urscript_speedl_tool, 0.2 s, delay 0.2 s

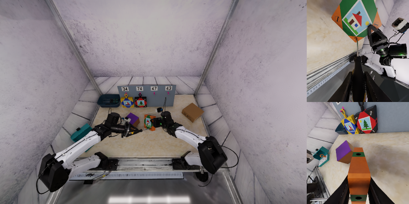R -5 733 437, -65 54 54, 76 49 43, 30. L -132 690 321, 88 47 7, 44 -86 26, 25. Camera 893, 0 75 66, 100 0 0

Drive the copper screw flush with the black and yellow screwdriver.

speedl(in_tool([-0.003, -0.003, 0.002, 0.00, 0.00, 0.00]), a=5) # right
rq_move(255) # right
speedl(in_tool([-0.012, 0.012, 0.002, 0.35, 0.03, 0.93]), a=5) # left
rq_move(255) # left
